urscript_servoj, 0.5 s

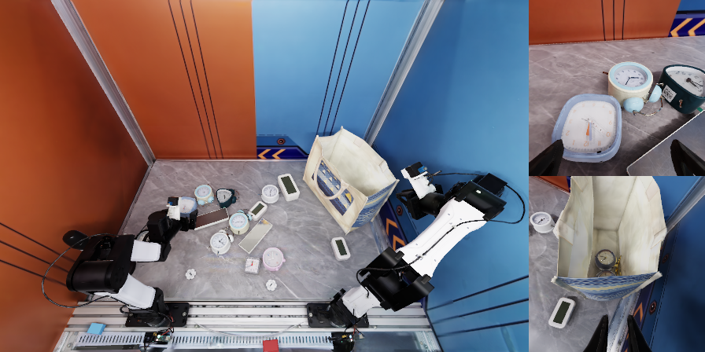R joints -54 89 104 -83 -45 -75, 277 -489 339, 74 19 -65, 40 -90 19, 19. L joints 2 90 18 49 10 3, 373 284 82, 91 -15 -40, -16 -99 2, 94. Camera -120 -59 901, 65 0 -76, 0 -100 0
servoj([-0.9470, 1.5546, 1.8235, -1.4513, -0.7876, -1.3003]) # right
rq_move(204) # right
servoj([0.0306, 1.5775, 0.3206, 0.8469, 0.1811, 0.0586]) # left
rq_move(0) # left

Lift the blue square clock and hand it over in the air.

servoj([-1.0524, 1.3952, 1.5075, -1.5404, -0.8920, -1.5824]) # right
rq_move(201) # right
